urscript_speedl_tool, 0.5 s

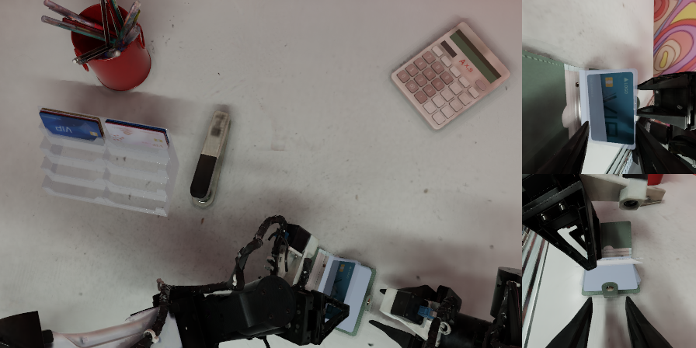R 163 772 -9, -75 59 29, 39 5 92, 43. L 82 776 -3, 78 62 7, 62 -75 -23, 54. Camera 817, -1 97 24, 100 1 0

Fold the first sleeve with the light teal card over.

speedl(in_tool([-0.001, 0.000, -0.001, 0.00, 0.01, 0.01]), a=5) # right
rq_move(131) # right
speedl(in_tool([0.003, -0.001, -0.009, -0.23, 0.01, -0.08]), a=5) # left
rq_move(132) # left
